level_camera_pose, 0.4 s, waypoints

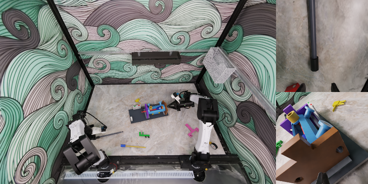R 249 834 523, -94 35 4, 21 47 86, 0. L -339 836 274, 14 99 2, 23 -1 -97, 36. Camera 905, -2 77 64, 100 2 0
R562709381406535504521547586000 L415709318514599502523499403036

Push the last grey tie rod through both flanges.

R562708381406535504521547586000 L416722321513599504523501403036
